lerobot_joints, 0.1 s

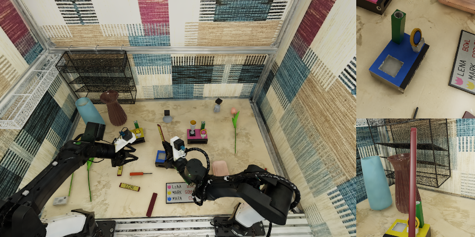R joints 55 84 24 67 19 5, 278 -9 229, 81 58 9, 59 -80 -14, 3. L joints -13 71 53 -41 45 41, 253 125 191, 18 -77 -61, -93 -33 14, 41. Camera -116 -60 887, 62 -1 -78, -3 -100 -1
{"right_j1.pos": 55.4, "right_j2.pos": 84.3, "right_j3.pos": 24.1, "right_j4.pos": 67.2, "right_j5.pos": 18.7, "right_j6.pos": 5.2, "right_grip.pos": 4, "left_j1.pos": -12.8, "left_j2.pos": 71.1, "left_j3.pos": 53.1, "left_j4.pos": -41.3, "left_j5.pos": 45.0, "left_j6.pos": 41.5, "left_grip.pos": 45}

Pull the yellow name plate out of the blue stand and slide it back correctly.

{"right_j1.pos": 55.2, "right_j2.pos": 84.0, "right_j3.pos": 24.0, "right_j4.pos": 66.8, "right_j5.pos": 18.2, "right_j6.pos": 5.2, "right_grip.pos": 0, "left_j1.pos": -15.1, "left_j2.pos": 65.1, "left_j3.pos": 56.1, "left_j4.pos": -35.7, "left_j5.pos": 48.7, "left_j6.pos": 25.5, "left_grip.pos": 45}
